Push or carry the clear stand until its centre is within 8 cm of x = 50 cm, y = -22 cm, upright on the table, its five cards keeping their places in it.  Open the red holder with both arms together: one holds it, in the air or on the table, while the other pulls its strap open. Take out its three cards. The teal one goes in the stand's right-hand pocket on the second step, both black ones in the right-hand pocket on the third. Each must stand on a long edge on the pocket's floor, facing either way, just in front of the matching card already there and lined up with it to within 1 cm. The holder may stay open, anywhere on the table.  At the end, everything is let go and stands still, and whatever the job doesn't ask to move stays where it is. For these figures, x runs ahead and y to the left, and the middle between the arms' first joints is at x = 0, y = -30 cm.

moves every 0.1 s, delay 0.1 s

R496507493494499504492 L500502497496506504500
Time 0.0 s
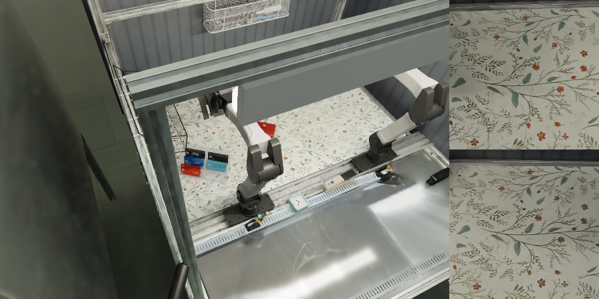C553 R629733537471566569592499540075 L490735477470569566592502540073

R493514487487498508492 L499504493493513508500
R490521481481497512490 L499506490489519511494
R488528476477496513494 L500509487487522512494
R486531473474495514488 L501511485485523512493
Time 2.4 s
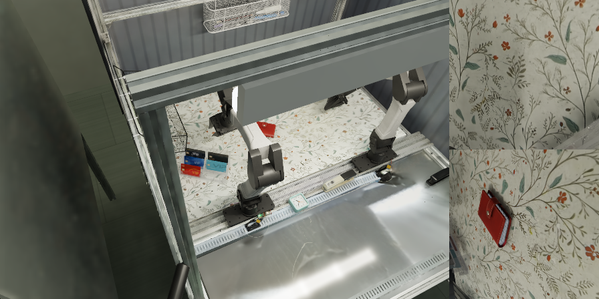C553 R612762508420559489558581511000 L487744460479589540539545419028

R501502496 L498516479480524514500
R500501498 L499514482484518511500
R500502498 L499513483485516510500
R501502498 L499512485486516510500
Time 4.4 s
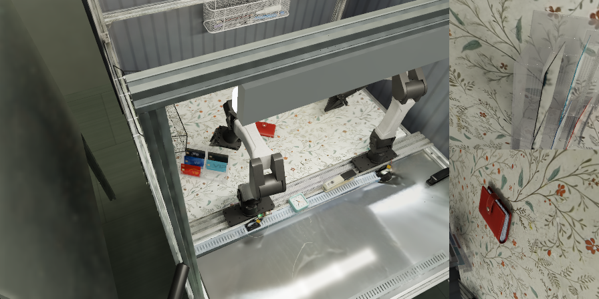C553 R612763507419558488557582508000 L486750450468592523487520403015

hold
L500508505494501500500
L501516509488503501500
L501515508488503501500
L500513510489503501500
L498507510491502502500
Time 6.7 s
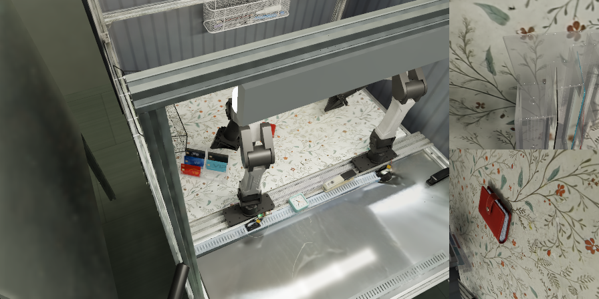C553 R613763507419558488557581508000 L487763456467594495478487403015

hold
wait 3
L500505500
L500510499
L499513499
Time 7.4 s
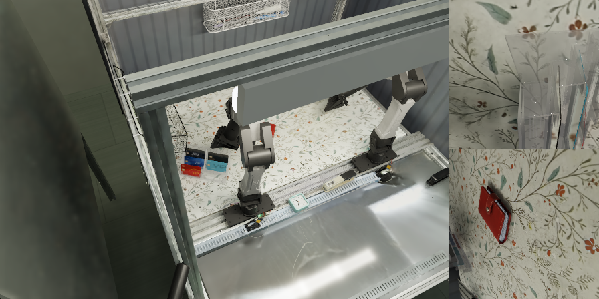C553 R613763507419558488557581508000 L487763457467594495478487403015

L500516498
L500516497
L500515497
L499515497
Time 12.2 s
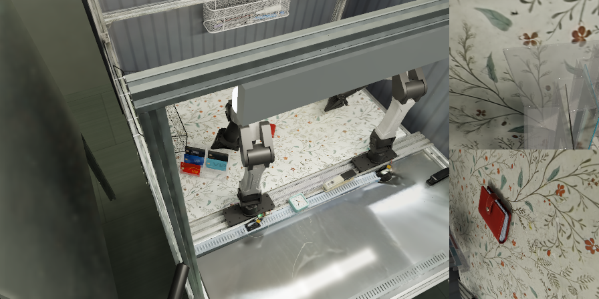C553 R613763507419558488557581508000 L487766456467594494478487403000

hold
hold
hold
hold
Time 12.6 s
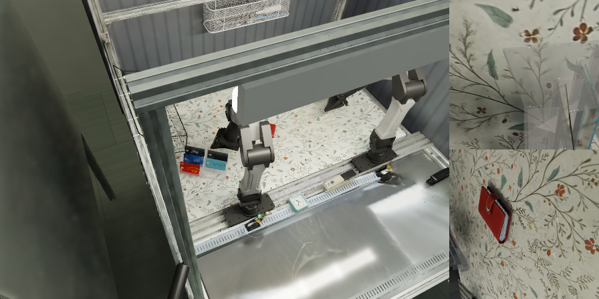C553 R613763507419558488557581508000 L486765457466594495478487403000

hold
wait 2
L502501505499493500500
L504501511499486500500
L505501516499480500500
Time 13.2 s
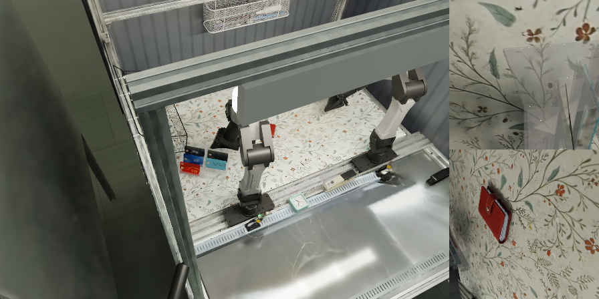C553 R613763507419558488557581508000 L486765458467594493483487402000

L507500517500478500500
L507500513499476500500
L508500510498475500500
L509501509497474500500
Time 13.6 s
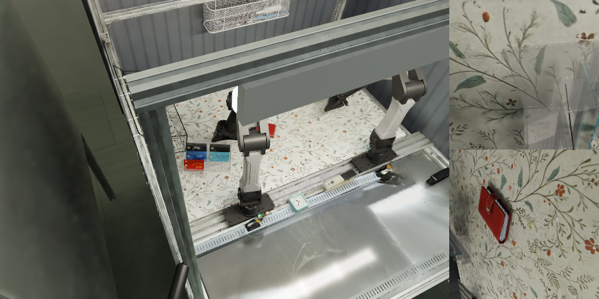C553 R613763507419558488557581508000 L487765466467594489501489401000

L510502507497474499500
L511502506496474499500
L512503504496475498500
L512503499495481497500
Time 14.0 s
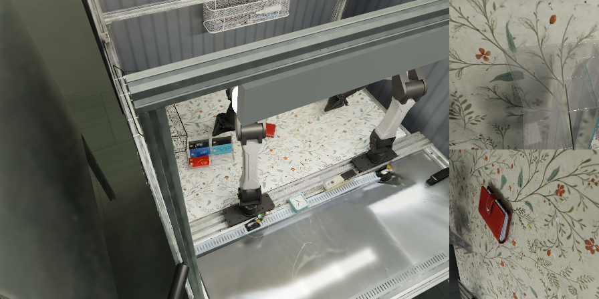C553 R613763507419558488557581508000 L488765473468593484525492404000

L512506495495484497500
L511508493494488496500
L511510495494489496500
L510510496495491496500
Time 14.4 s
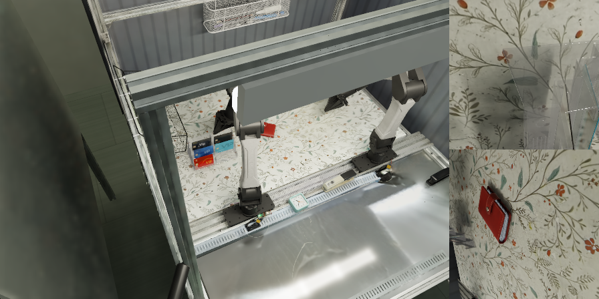C553 R613763507419558488557581508000 L489765475471593478540492409000

L509511495496494496500
L509513495497496496500
L508514495497497496500
L508514496497498496500
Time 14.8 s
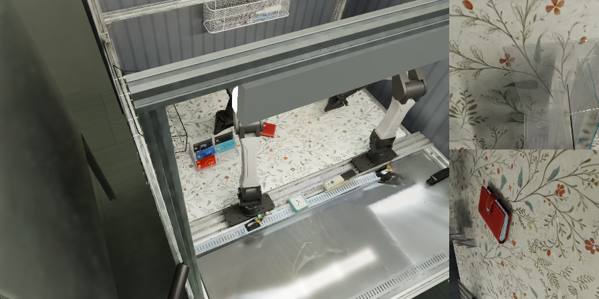C553 R613763507419558488557581508000 L490766475471593477544491411000

L508514496497498496500
L508514496497498496500
L508514496496498496500
L508514495496499495500
L508514496496499495500
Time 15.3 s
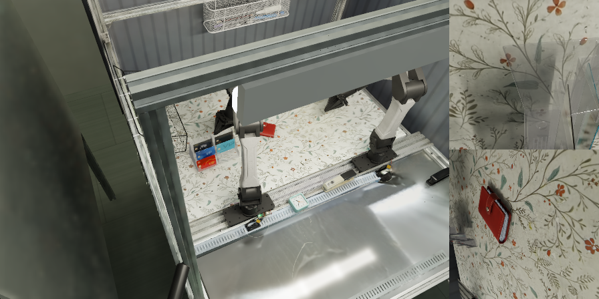C553 R613763507419558488557581508000 L490766475471593477545491411000

L508511496497499496500
L507508496498499496500
L505506497499499497500
L504504498
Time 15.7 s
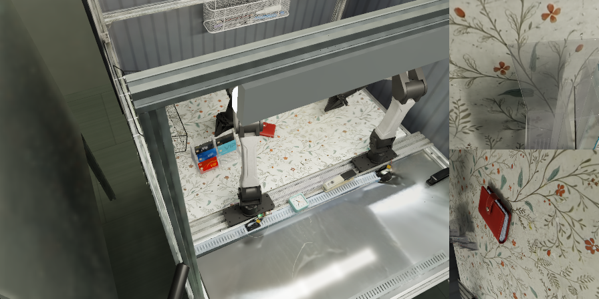C553 R613763507419558488557581508000 L490768474472593474545489411001

L504504498
L504504498
L504504498
L503504498
L503504498
L504504498
L504504498
L504504498
L503504498
L502502499500500497514
L500501500500501496508
L500501500500500496507
L495496503
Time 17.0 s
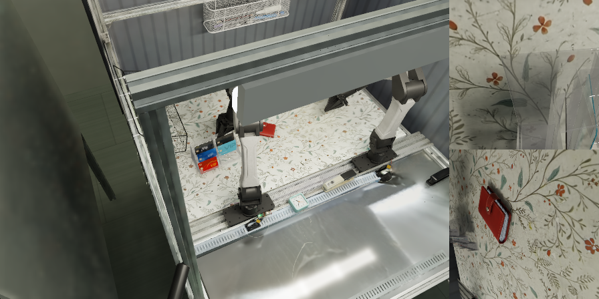C553 R613763507419558488557581508000 L493770473477594474545486412008

L494493503504501494506
L493492504508500489500
L492491504511499484500
L492488505515499481500
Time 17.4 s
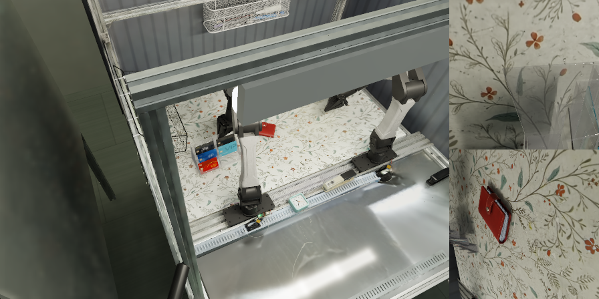C553 R613763507419558488557581508000 L494773473491596475546482413006

L494485507517500480500
L496484508518501480500
L497485509518501480500
L498485508518501480500
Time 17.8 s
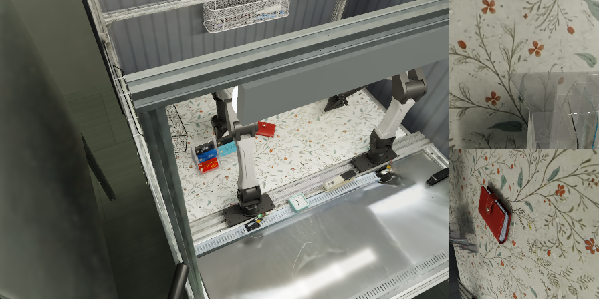C553 R613763507419558488557581508000 L493772473512598485547481414006

L498485507518501480500
L497485507518501481500
L497484506518501481500
L497485506518501481500
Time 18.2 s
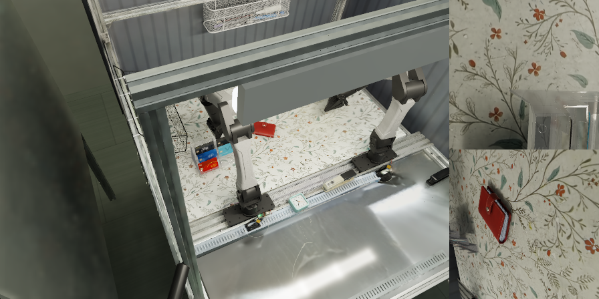C553 R613763507419558488557581508000 L494773473536593499547480414006

L497486505518501481500
L497487503517501481500
L498489502513502487500
L499492501508503494500
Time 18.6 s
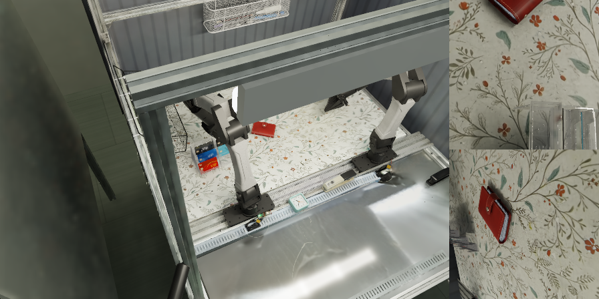C553 R613763507419558488557581508000 L493770475555582515547484413006

L499495500504504499500
L498496499502504501500
L496496498501504502500
L495497497500503503500
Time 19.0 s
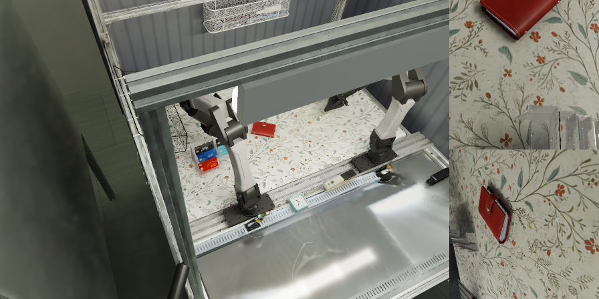C553 R613763507419558488557581508000 L494770475560578519546485412006

L494497498500502503500
L494497499500502504500
L494497500500501504500
L494498501500501503500
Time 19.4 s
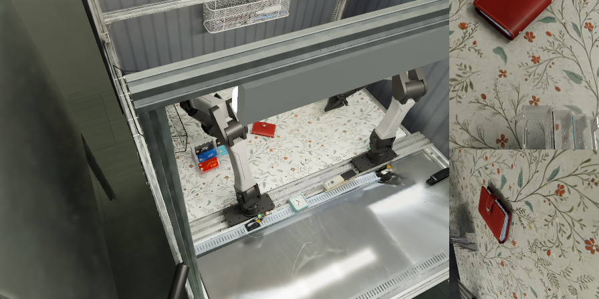C553 R613763507419558488557581508000 L494769475561578517544485411006

L496498501
L498499500
hold
hold
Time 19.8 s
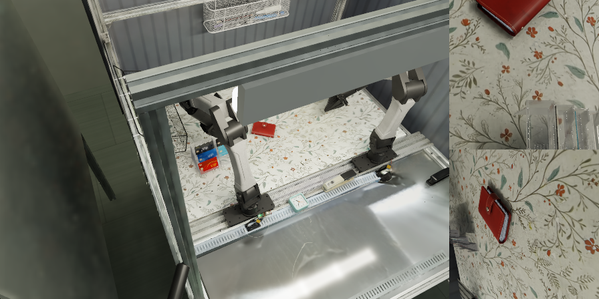C553 R613763507419558488557581508000 L493769475559579517544487411006

hold
L501501500500500500494
L501500500500500500494
hold
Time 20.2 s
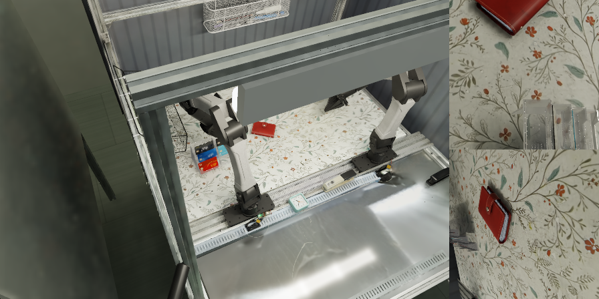C553 R613763507419558488557581508000 L493769475559579516544486411001

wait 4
L500495502
L501488503501499500500
L503488518501494500500
L505487534501490500500
L505490533501491500500
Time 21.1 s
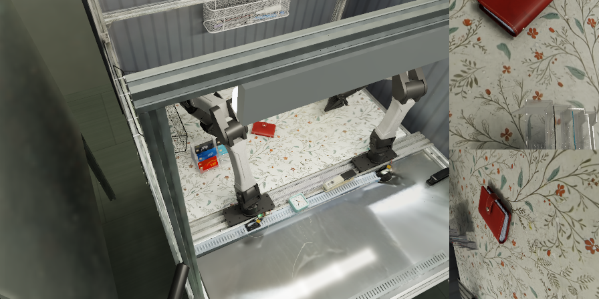C553 R613763507419558488557581508000 L493767478557580518546487412000

L508495537500489499500
L509497538499486497500
L507497532499487496500
L508495539500486497500
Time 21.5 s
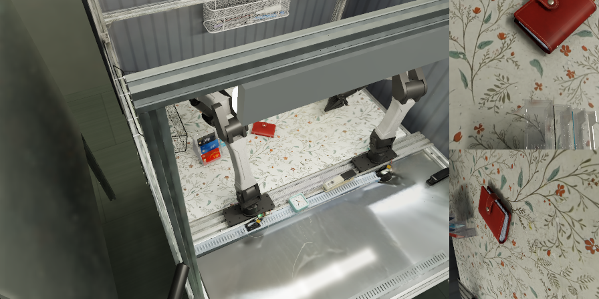C553 R613763507419558488557581508000 L494767487554581522553488416000

L510494541500485496500
L509494535500487496500
L512495538501486497500
L513495539500484496500
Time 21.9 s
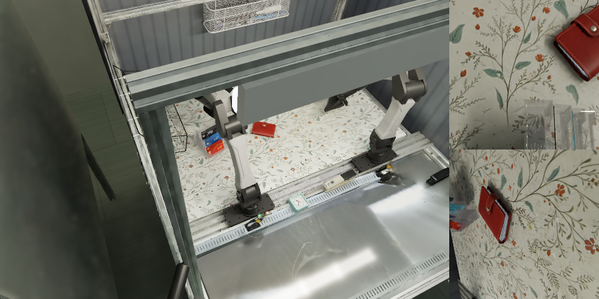C553 R613763507419558488557581508000 L496767498551581528562488422000

L511495534500486496500
L513496539501485497500
L514496540500483498500
L511496533500485498500
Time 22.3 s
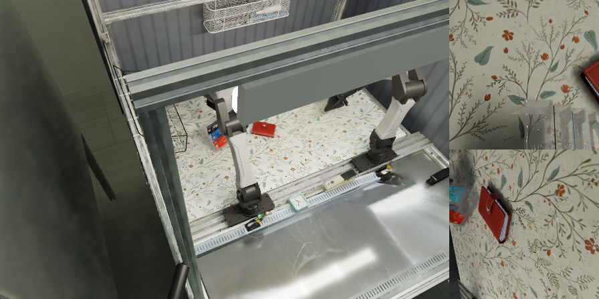C553 R613763507419558488557581508000 L500767509548581535572487432000

L514496537501484498500
L515496538500482498500
L511496533500484499500
L513496534501484499500
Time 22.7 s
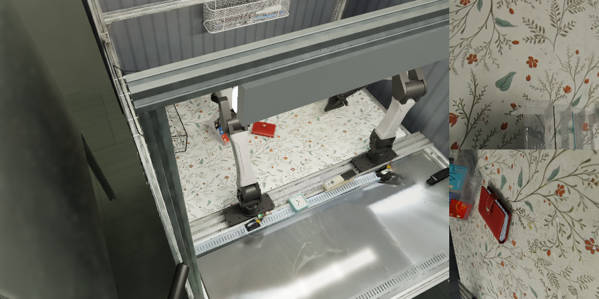C553 R613763507419558488557581508000 L504767518543581540579487441000

L513496530501485499500
L511496529501485498500
L509496527501487499500
L508498522501489499500
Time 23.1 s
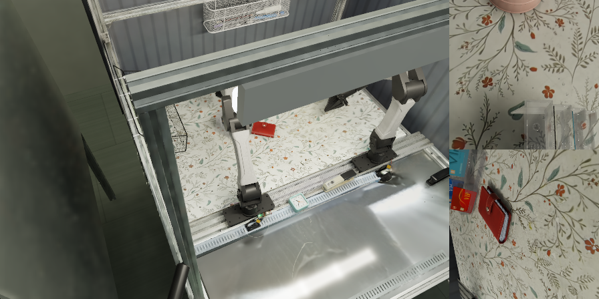C553 R613763507419558488557581508000 L508767527537581546587487452000

L506500518501490499500
L506501515501492499500
L505503514501493499500
L504503513501495499500
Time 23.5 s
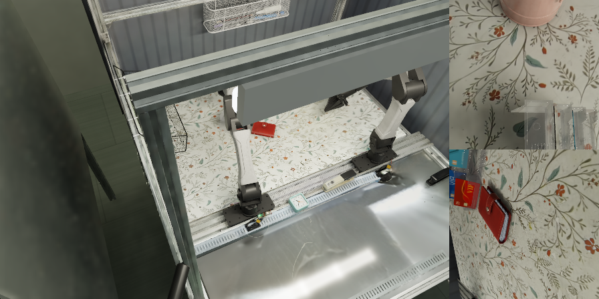C553 R613763507419558488557581508000 L510768530534581548590487458000

L503505511501496499500
L502508509
L502509508
L502509506
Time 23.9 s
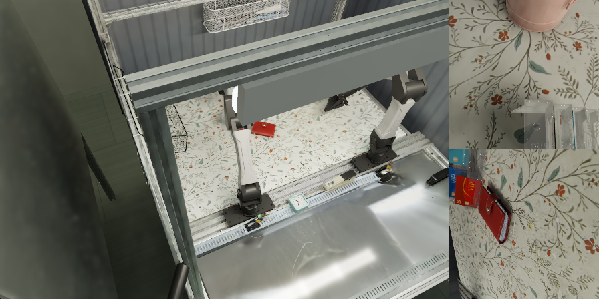C553 R613763507419558488557581508000 L510768531533580549591486461000

L502510505
L502510504
L502509503
L502509503
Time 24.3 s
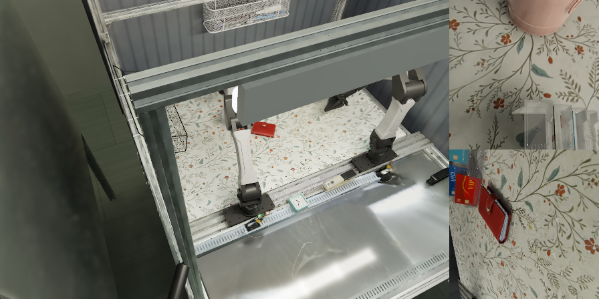C553 R613763507419558488557581508000 L510768532533580550591487461000

L502509503
L502509502
L502508501
L502507499
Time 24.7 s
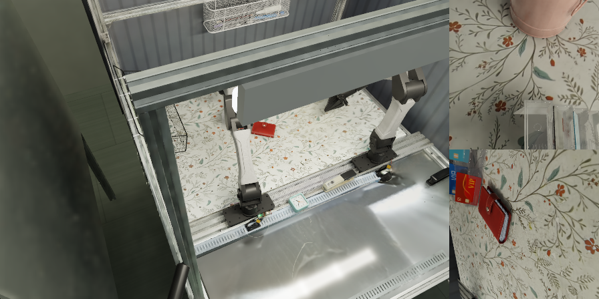C553 R613763507419558488557581508000 L510768533533579551591487462001

L501507498
L501507497
L501506497
L501506497
L501506497
L501506497
L501506497
L501506497
L501506497
L501504498498501500514
L501502499498501500508
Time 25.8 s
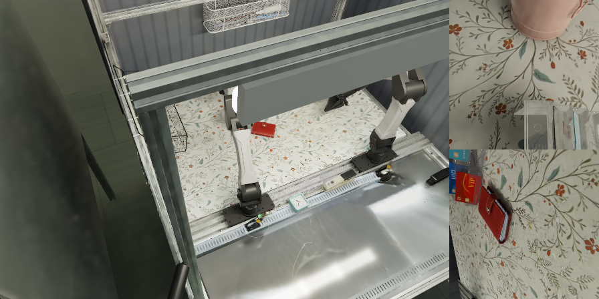C553 R613763507419558488557581508000 L510768534533579552592487462001

L501502499498500500507
L499491500
L495481497
L493476494503499500500
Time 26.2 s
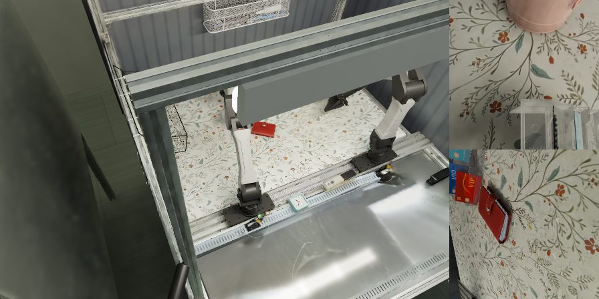C553 R613763507419558488557581508000 L511772534533580549591486461005

L491470490505499500500
L489463487506499500500
L488451485510499502500
L486439487514499504500
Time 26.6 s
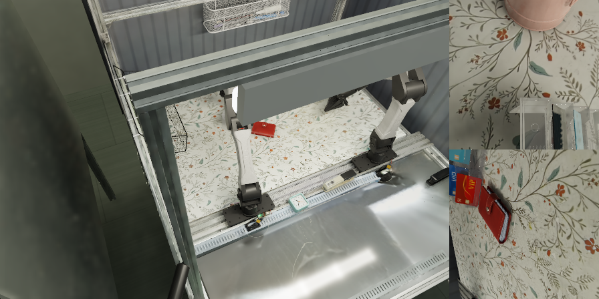C553 R613763507419558488557581508000 L511772532533580550591486462006

L493431482518498506500
L499424482523498507500
L500430490521498506500
L506438491520498504500
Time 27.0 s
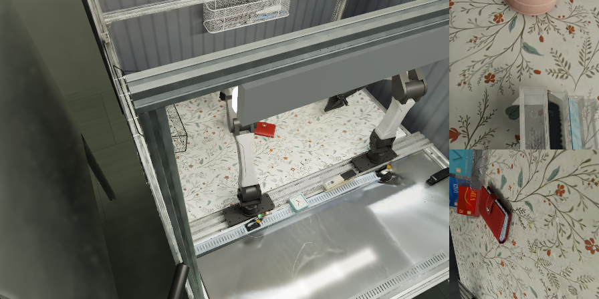C553 R613763507419558488557581508000 L511766522530580553592490463006

L514450490518497502500
L523462476514497501500
L526463473513496500500
L524460477516495500500
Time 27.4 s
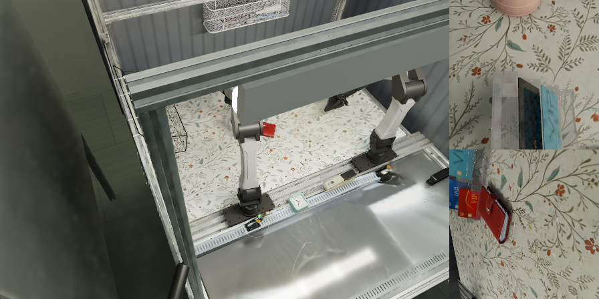C553 R613763507419558488557581508000 L517764513527577557593494463006

L521459479517494500500
L520464480517494500511
L520470482516494499511
L521476482515494499506
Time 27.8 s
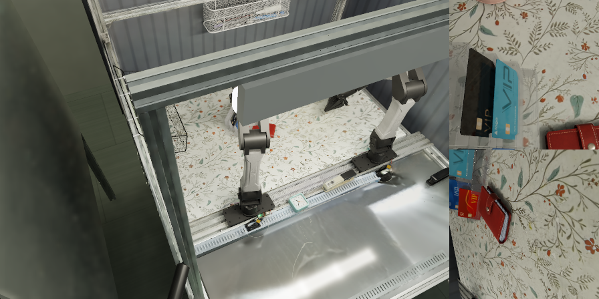C553 R613763507419558488557581508000 L526764501525575561594497466014

L520480482514494498510
L520483483515494498510
L517482486515494498507
L511477495515495498500
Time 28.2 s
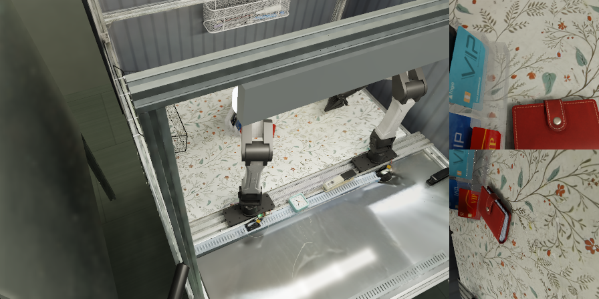C553 R613763507419558488557581508000 L534770490523574564595498468028

L509474501515495498510
L508473504515496497510
L509475501513496497506
L508475500512497497500
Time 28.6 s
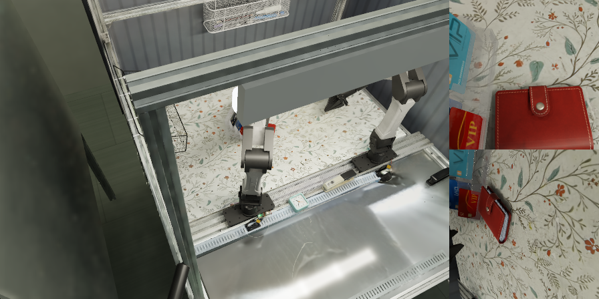C553 R613763507419558488557581508000 L538773485521571567596499470039

L507474503512497497500
L505473504512497497500
L505474505511498497500
L505474505511498497500
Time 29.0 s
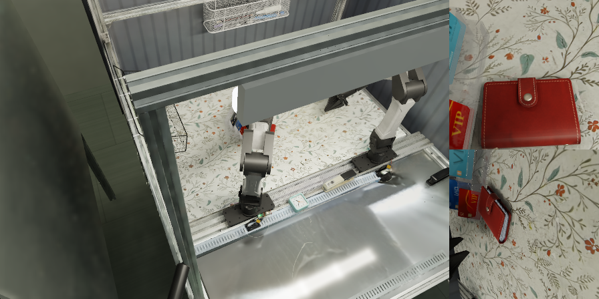C553 R613763507419558488557581508000 L540774482520570568596500472038

L505475505510498497500
L505475504510498497500
L503473507510498497500
L502472508510499497500
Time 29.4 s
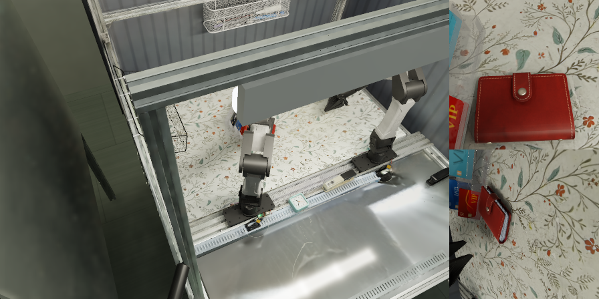C553 R613763507419558488557581508000 L541775480520570569596500473038

L501471510510499497500
L501471510510499497500
L501472509509499497500
L501472509509500497500
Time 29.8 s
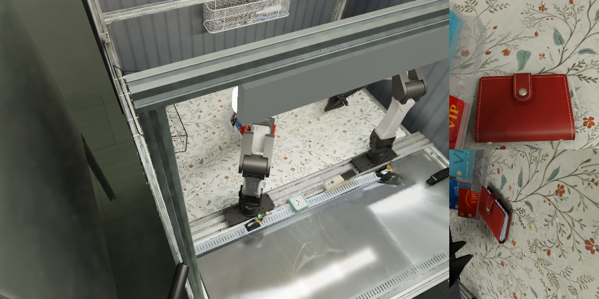C553 R613763507419558488557581508000 L541775481519569570596500473038

L501475508508500497500
L501482507506500498500
L502489506503500498500
L501493504
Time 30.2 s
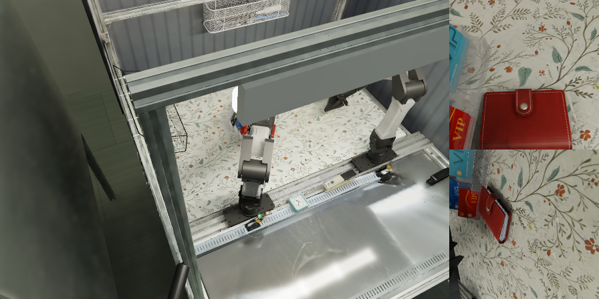C553 R613763507419558488557581508000 L542770482520564574597500474038

L501494504
L501497502
hold
hold
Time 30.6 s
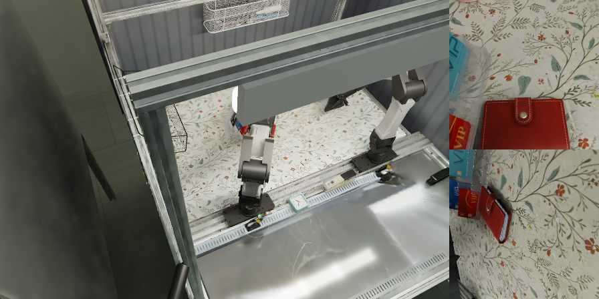C553 R613763507419558488557581508000 L542768483521563575597500474038

L499502499
L499502499
L499502499
L500502499
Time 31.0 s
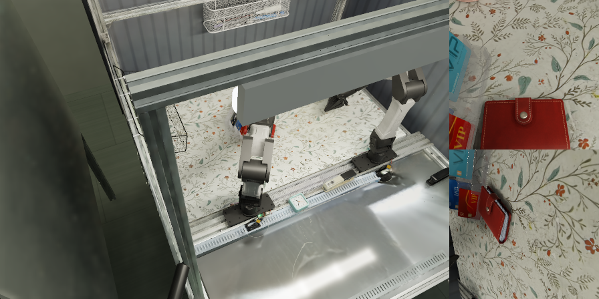C553 R613763507419558488557581508000 L542768483521563575597500474038

L500502499
L500502499
L500502499
hold
L485504497501501500509
L471507495503503500509
L459509493505504499506
L470509491505506500500
L475506493506509500508
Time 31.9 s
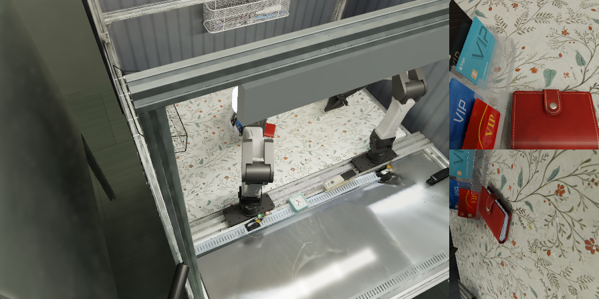C553 R613763507419558488557581508000 L531770482519562576597498478047

L475503495508510500508
L467504495509510500506
L474505495508508500500
L479512498508510500506
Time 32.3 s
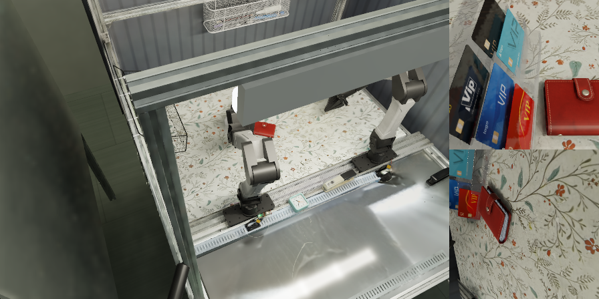C553 R613763507419558488557581508000 L517771480521557579597497476055

L481520501507511500506
L479525501506510500505
L486530508505508501500
L498532516506508502500
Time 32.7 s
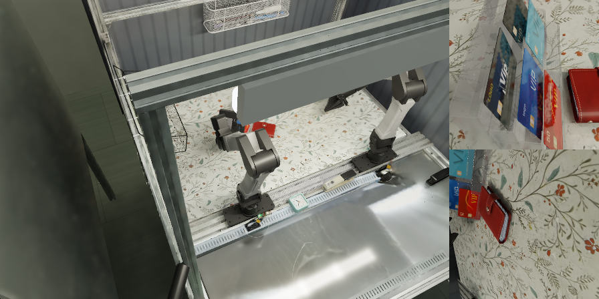C553 R613763507419558488557581508000 L509778481527554580596495471061

L504525516505506502500
L507516519505504503500
L508505524506503503500
L507501528506502503500
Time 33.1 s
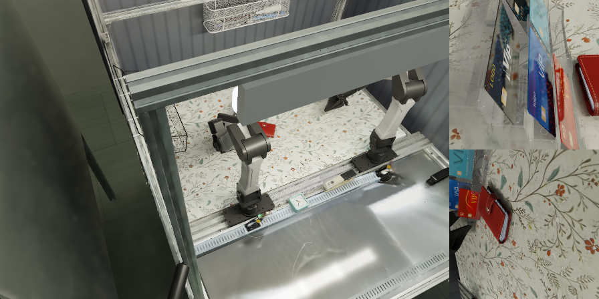C553 R613763507419558488557581508000 L511786485531553579594495466061

L504500529504500503500
L500496529504499503500
L500496528503498503500
L500498525502498502500
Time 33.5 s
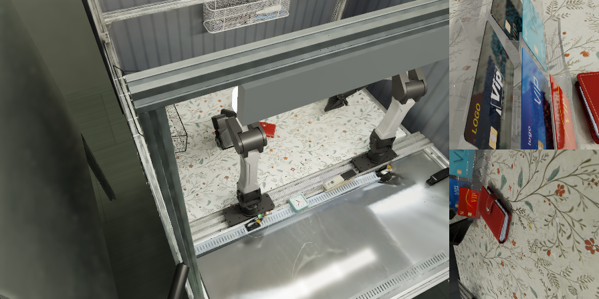C553 R613763507419558488557581508000 L513786492532552579593497464061

L500499521
L500500518
L500500512
L500501511
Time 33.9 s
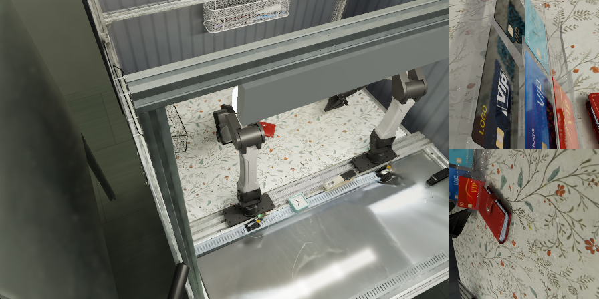C553 R613763507419558488557581508000 L513786498531552580594497465061

L500502511
L501502513
L501501513
L501501512
